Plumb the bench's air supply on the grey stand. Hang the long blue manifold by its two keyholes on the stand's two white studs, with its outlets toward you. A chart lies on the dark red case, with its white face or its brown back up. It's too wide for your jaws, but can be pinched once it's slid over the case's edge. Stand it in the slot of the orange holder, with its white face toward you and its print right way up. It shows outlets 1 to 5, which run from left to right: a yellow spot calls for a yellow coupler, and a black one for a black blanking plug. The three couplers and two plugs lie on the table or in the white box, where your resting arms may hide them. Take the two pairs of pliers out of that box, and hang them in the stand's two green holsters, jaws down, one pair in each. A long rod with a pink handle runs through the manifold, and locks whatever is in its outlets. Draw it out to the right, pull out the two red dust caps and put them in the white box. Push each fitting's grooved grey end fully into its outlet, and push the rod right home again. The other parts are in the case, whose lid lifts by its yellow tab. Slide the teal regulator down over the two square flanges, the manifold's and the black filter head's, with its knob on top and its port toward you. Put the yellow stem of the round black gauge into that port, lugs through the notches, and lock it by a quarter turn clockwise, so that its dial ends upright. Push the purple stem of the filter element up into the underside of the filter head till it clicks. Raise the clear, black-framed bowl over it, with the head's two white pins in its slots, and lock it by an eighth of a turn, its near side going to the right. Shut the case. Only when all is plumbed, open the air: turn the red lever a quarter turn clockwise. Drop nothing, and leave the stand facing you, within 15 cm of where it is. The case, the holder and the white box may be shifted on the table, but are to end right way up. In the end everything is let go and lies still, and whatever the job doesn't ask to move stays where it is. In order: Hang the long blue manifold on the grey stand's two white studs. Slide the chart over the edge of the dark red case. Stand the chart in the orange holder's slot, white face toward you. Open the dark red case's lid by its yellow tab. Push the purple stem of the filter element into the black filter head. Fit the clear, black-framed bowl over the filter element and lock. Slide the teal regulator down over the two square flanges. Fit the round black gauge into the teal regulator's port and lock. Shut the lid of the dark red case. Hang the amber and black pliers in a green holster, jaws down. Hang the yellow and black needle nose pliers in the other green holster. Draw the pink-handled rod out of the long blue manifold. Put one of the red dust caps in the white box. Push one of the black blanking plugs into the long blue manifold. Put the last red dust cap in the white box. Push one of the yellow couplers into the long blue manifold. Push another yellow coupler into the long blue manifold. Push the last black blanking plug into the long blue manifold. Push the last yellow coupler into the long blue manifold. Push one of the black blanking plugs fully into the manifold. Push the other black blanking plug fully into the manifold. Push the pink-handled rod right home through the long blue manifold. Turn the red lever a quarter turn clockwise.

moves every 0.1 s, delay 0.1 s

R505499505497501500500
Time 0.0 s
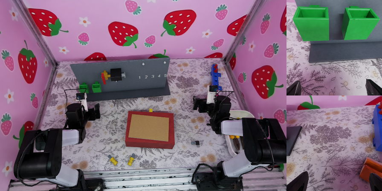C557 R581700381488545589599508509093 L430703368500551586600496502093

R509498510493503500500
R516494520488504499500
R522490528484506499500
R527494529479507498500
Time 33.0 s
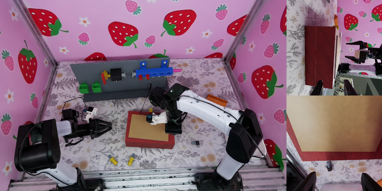C557 R537689332517599499510500600069 L463695336596518524517402504030

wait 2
R499505501
R499510501
R499509502
R497510504
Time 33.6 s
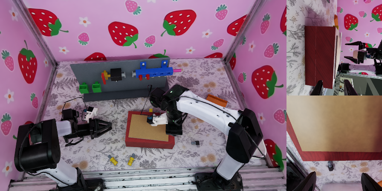C557 R538691331519598497510501599069 L463695336596518524517402504030

R495510506503500502500
R495511505502500502500
R495511505
R494511506503500502500
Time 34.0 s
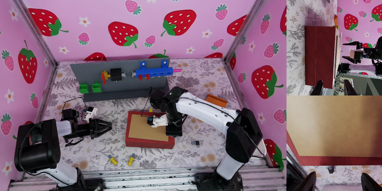C557 R538694331519598497510501599069 L463695336596518524517402504030

R495511506503500502500
R495509506502500502500
R495506506502499502500
R495504506502499502500
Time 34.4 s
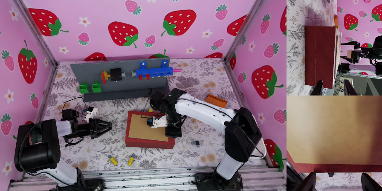C557 R538697331519598497510501599069 L463695336596518524517402504030

R495502505502499502500
R496502504
R496502504
R496502504
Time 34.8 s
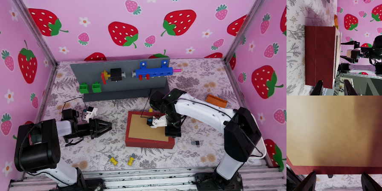C557 R537697331518598498510500599069 L463695336596518524517402504030

R497501503
R498501502
hold
hold
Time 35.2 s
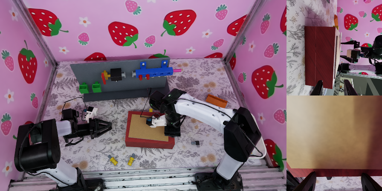C557 R536697332517599499510499600069 L463695336596518524517402503030

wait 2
R499500500
R498501500
R494501500
R489501500
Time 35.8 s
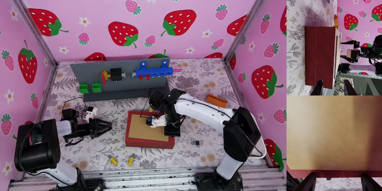C557 R536698332517599499510500600069 L463695336596518524517402503030

R485501502
R480500503
R476500503
R473500503
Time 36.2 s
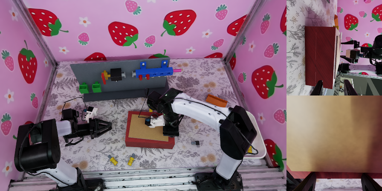C557 R534698332520598498509500600069 L463695336595518524518402503030

R473500503501501503500
R471500503501501504500
R471500503502502504500
R470500503501502505500
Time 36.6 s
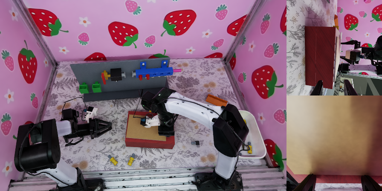C557 R530698333522598498508500600069 L463695336595518524518402503030

R470500503501502505500
R472500504501502505500
R475500503502502505500
R478500502501502504500
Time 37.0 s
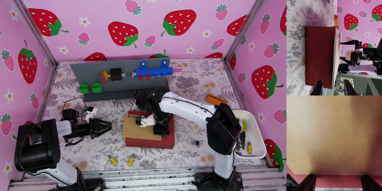C557 R525698333521598498509500600070 L463695336595518524518402503030

R478500502501502504500
R477500502501501504500
R480500502502501504500
R482500501502501504500
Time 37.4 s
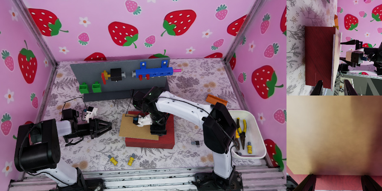C557 R522698334521598498509500600070 L463695336595518524518402503030

R482500502501501504500
R483500502501501504500
R485500502501501504500
R487500501502501504500
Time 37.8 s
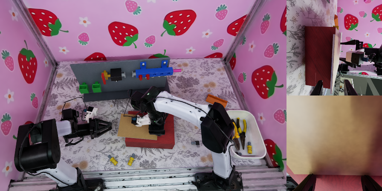C557 R521698334521598498509500600070 L463695336595518524518402503030

R487500501502501504500
R487500502502501504500
R487500501501501504500
R488500501501501504500
R491500501501501503500
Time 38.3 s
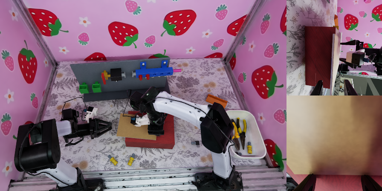C557 R519698334520598498509500600070 L463695336595518524518402503030

R495500502
R497500502
R498500502
R500500501
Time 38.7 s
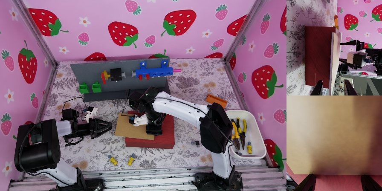C557 R517698334518598498510500599070 L463695336595518524518402503030

hold
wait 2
R502496501 L502500500
R504492501 L504501501
R508480501500501500500 L507501501
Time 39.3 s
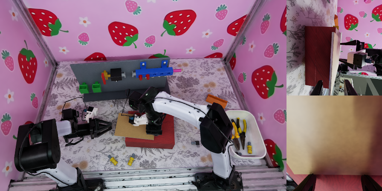C557 R517697334517599499510499599070 L463695336596518523517402504030

R512469500 L508502500
R529458502502510503500 L509502501
R546451501504518505500 L509500503
R564448502506528509500 L510499505
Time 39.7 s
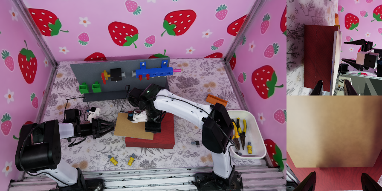C557 R518691337511599501517497599070 L466696336596518522517402506030

R571449502508534510500 L511499505
R571457499508536511500 L511499507503498500500
R568463499508536511500 L511499507503498500500
R567467498509536511500 L511500508502498500500
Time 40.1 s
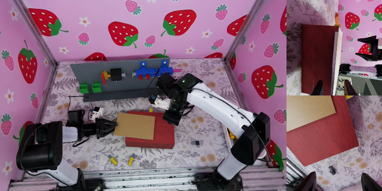C557 R540676340500600510552492585070 L470697337596518522517402506030

R565468499510535512500 L511501508502497500500
R564469499512535512500 L510501506502497500500
R563470500513535512500 L509501505502497501500
R562472500514535511500 L506499505503498501500
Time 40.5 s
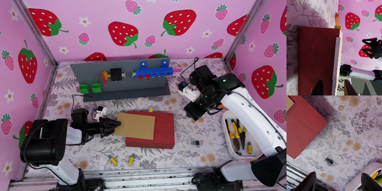C557 R561665343493597524582492557070 L474698338596518522517402506030

R561474501515535511500 L504499505503498501500
R556476500515534510500 L502501503
R551478501516532510500 L501501502
R537483500513524508500
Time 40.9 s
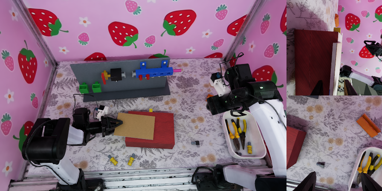C557 R580657345495591542598496521070 L475697339596518523517402506030

R526488499510518506500
R512493498506509503500
R504496497504505502500
R502498496503502501500 L500502499
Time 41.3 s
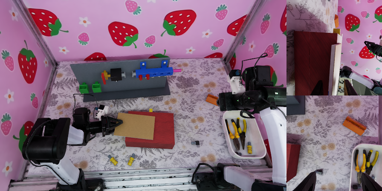C557 R586654346497588548600499507070 L475697340596518523517402504030

R502498495 L500502498
R502498494
R503498494
R503498495
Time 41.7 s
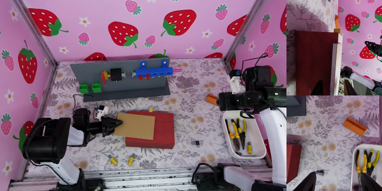C557 R586654345497587549600500506070 L475697339595518524518402504030

R502499497
hold
hold
hold
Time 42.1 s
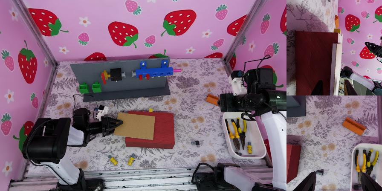C557 R587654345497586550600500505070 L475697339595518524518402504030

hold
hold
L500500500499500500483
L500500500499500500483
L500500500499500500491
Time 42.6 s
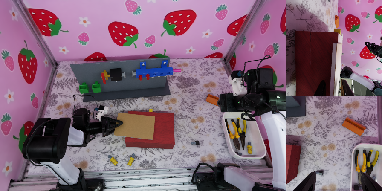C557 R587654345497586550600500505070 L475697339595518524518402504018

hold
hold
hold
L500497500500500499500
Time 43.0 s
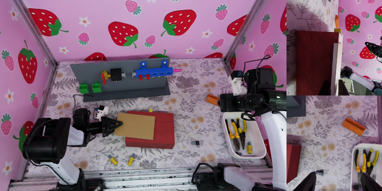C557 R587654345497586550600500505070 L475698339595518524518402505013

L500495500
L499490501501500498495
L499485501503500497495
L499480500503500496495
